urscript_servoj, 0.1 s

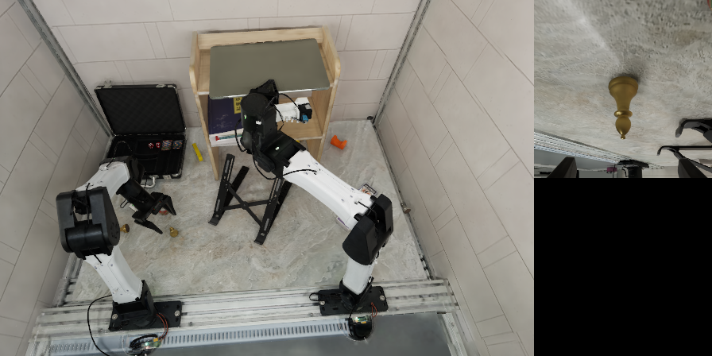R joints 43 99 102 0 60 87, 436 -90 462, 96 -29 3, -3 3 100, 15. L joints 6 107 75 -76 24 -49, 268 263 79, -25 -43 -86, 86 -51 1, 66. Camera -182 -38 956, 56 -4 -83, -7 -100 0
servoj([0.7555, 1.7284, 1.7787, 0.0045, 1.0504, 1.5100]) # right
rq_move(213) # right
servoj([0.1074, 1.8647, 1.3016, -1.3281, 0.4182, -0.8620]) # left
rq_move(74) # left

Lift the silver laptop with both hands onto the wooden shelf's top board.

servoj([0.7451, 1.7688, 1.7707, 0.0382, 1.0573, 1.5484]) # right
rq_move(255) # right
rq_move(75) # left
